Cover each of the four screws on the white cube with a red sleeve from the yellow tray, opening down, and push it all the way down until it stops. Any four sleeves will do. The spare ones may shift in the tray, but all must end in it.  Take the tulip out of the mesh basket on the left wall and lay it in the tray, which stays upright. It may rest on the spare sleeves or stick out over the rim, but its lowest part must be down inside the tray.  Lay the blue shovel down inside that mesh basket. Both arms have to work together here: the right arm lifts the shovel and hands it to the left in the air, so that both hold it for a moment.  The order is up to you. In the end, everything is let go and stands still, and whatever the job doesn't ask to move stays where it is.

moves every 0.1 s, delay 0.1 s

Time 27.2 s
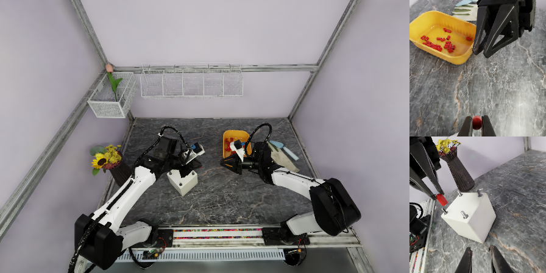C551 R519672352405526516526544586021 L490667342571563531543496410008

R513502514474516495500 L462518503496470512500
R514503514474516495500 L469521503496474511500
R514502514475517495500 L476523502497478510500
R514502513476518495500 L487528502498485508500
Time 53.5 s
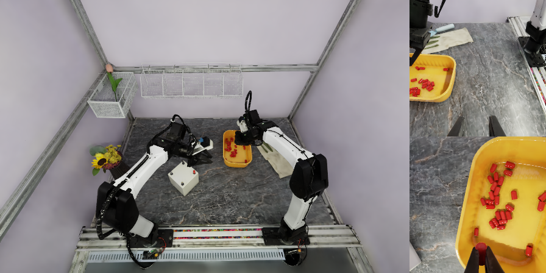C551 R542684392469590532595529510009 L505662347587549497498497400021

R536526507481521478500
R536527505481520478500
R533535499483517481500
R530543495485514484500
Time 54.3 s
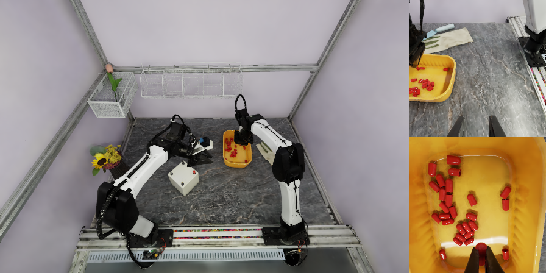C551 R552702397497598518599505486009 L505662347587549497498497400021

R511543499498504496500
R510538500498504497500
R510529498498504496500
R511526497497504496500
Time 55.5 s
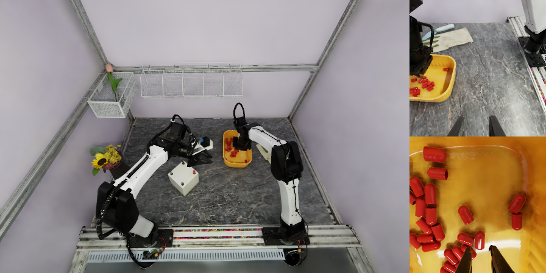C551 R553714398498598519599505485021 L505662347587549497498497400021

R508509494497502497500
R504503496498501498500
R504503496
R503499497
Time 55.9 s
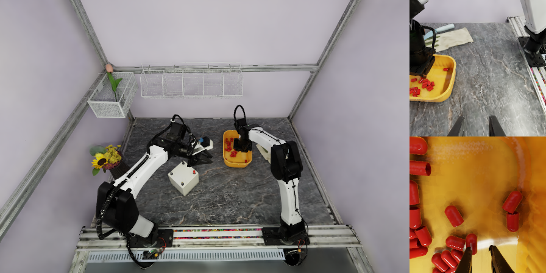C551 R554716398499598517599504484021 L505662347587549497498497400021

R503496497
R503496496
R502496494
R502497492
R501497489
R501497487
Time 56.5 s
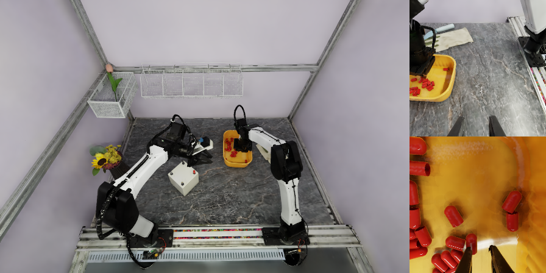C551 R554716398500598518598503483021 L505662347587549497498497400021

R501499487
R501501489
R501501490
R501500490497500499500
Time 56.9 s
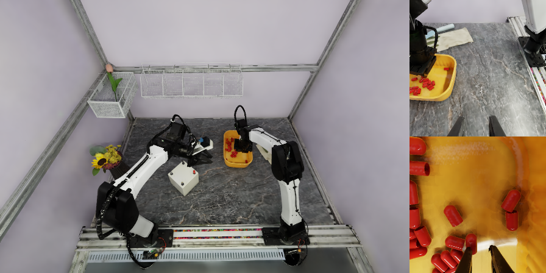C551 R554716397500598519598503482021 L505662347587549497498497400021

R501500490497500499500
R501500490497499499500
R501500490497499499500
R500500490497499498500
R500500490497499498500
R501500490497499499500
R501500490497499499500
R501498493497499499500
R500496496497499499500
R500483496497499499500
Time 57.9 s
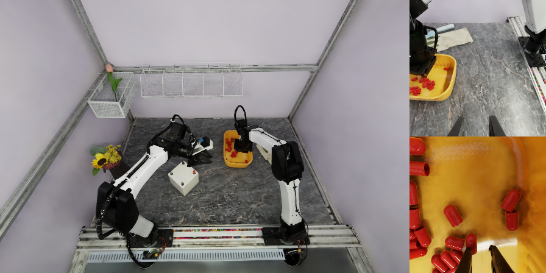C551 R555716397500598519598503482021 L505662347587549497498497400021

R499470496497499499500
R494466503499492500500
R490467510501485501500
R489472512501480501500
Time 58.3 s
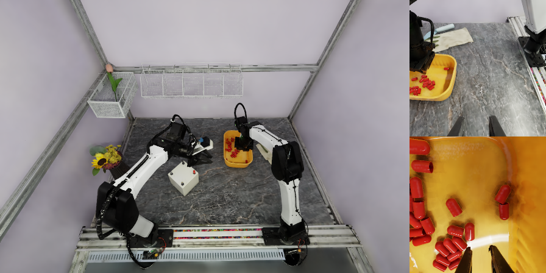C551 R555709397501599517599501485021 L505662347587549497498497400021

R488478511499476500500
R487479511499474501500
R486478511499473502500
R487476510499473502500
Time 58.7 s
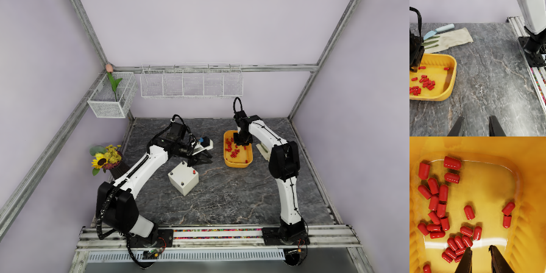C551 R552704402500599517600499505021 L505662347587549497498497400021

R486476510499473503500
R489482505499479503500
R491488499499486503500
R493493495498491503500
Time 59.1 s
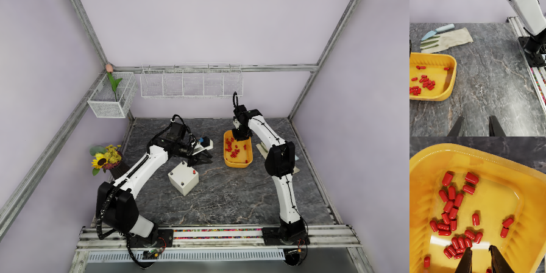C551 R550700404498599516597499522021 L505662347587549497498497400021

R493493497500494503500
R492492500501495503500
R492492501501495504500
R493492501501496503500
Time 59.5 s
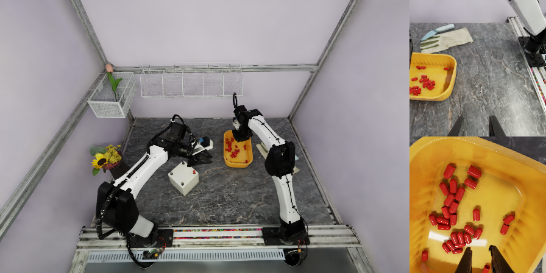C551 R550700403497599514597499526021 L505662347587549497498497400021

R494493502501497503500
R496496501
R498499500
hold
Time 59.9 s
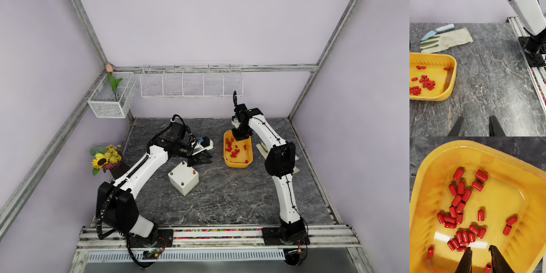C551 R548698404494599515596502528021 L505662347587549497498497400021

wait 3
R501507501
R501513502501501500500
R502525503500502500500
R502530503
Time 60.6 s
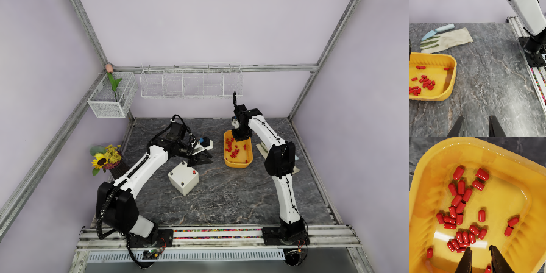C551 R548702403495599513596502528021 L505662347587549497498497400021

R501520506503502501500
R501517507504502501500
R501515506504502502500
R501512506503502502500
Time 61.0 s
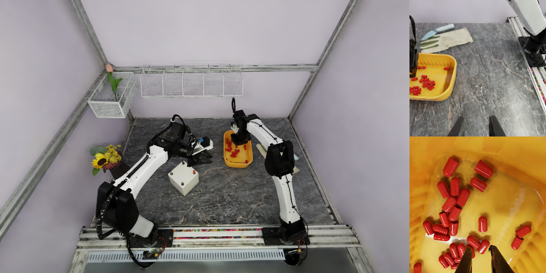C551 R549711403495599512596501528021 L505662347587549497498497400021

R501509506503502502500
R501505506504502501500
R501508503503502501500
R502508501
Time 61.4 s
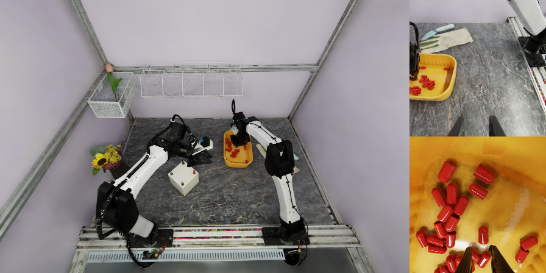C551 R548714404494599513596502528021 L505662347587549497498497400021

R501505502
R501503502502502501500
R502503500
R502501499
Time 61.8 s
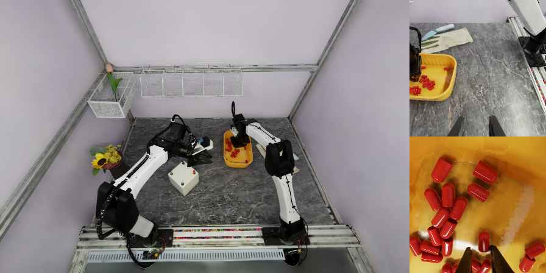C551 R548716404494599514596502528021 L505662347587549497498497400021

R502500498
R502497500
R502496500
R502495500
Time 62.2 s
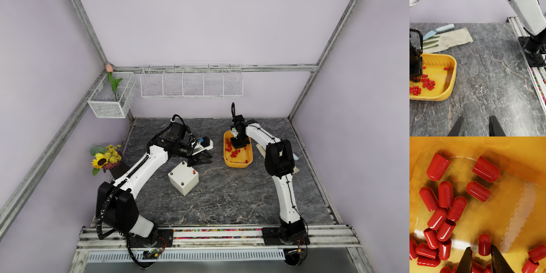C551 R549718403494599513596502528021 L505662347587549497498497400021

R502495500
R502494500
R501493501
R501494501
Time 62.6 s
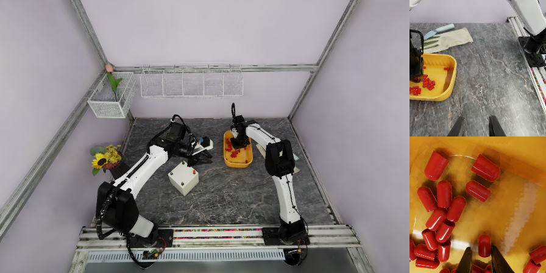C551 R549718403494599514596502527021 L505662347587549497498497400021

R501494501
R500494501
R500494501
R500496501
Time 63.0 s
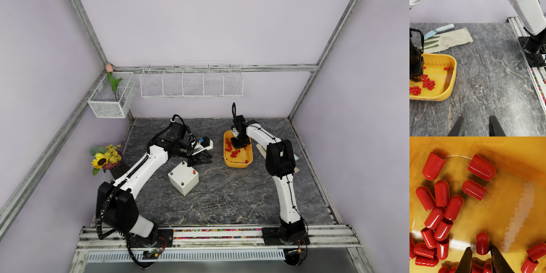C551 R549717403494599514596502526021 L505662347587549497498497400021

hold
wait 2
R500503500
R501506500
R501507500
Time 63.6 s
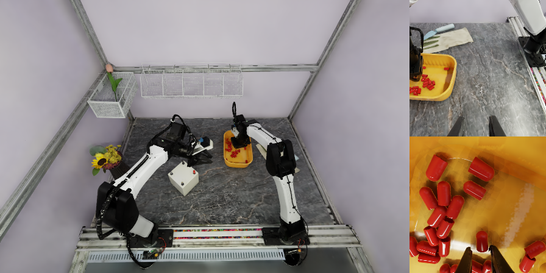C551 R549717403494599515596502526021 L505662347587549497498497400021

R501506500
R500504501
R500503501
R500503501
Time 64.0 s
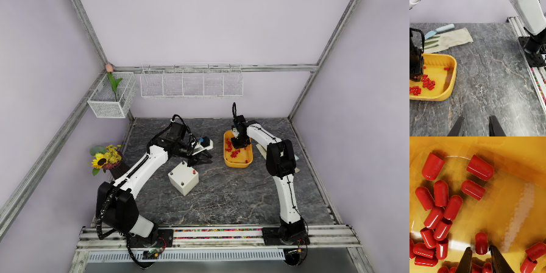C551 R549718403494599515597502526021 L505662347587549497498497400021

R500503500500500500495
R500503500500500500495
R500503500500500500491
R500501500500500500492
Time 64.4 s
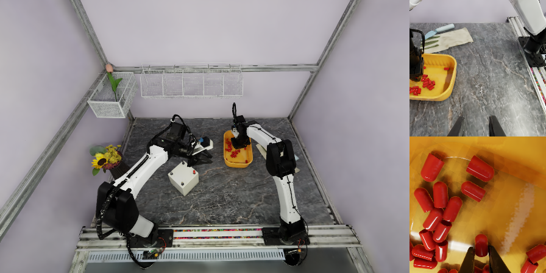C551 R549718403494599515597502526013 L505662347587549497498497400021

R500501500500500500494
R500501500500500500495
R500501499500500500495
R500500499500500500495
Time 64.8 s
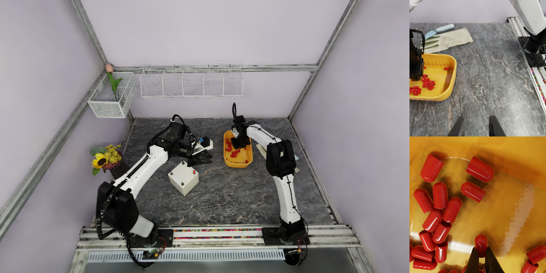C551 R549718403494599515597502526008 L505662347587549497498497400021

R500501499500500500506
hold
hold
hold
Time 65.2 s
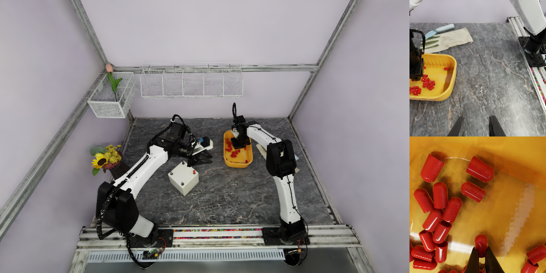C551 R549718404493599516597502526008 L505662347587549497498497400021

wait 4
R500493500
R500485500
R499469500
R498452503
R495441502502498501500
